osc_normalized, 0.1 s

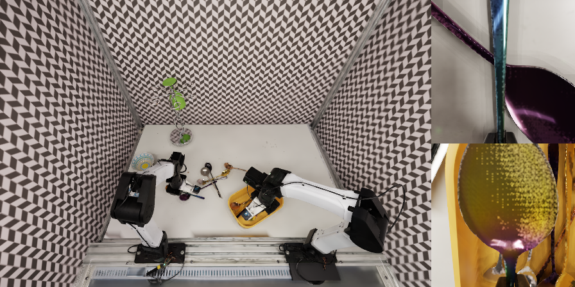R 160 -118 92, 1 0 -100, 80 60 1, 7. L 272 260 13, 3 -1 -100, -96 27 -3, 5. Camera -120 73 871, 63 0 -78, 0 -100 -1

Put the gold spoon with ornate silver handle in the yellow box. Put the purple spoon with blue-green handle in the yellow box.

[-0.001, -0.001, -0.081, 0.000, 0.000, 0.000, 1.00, 0.000, 0.000, 0.000, 0.000, 0.000, 0.000, 1.00]
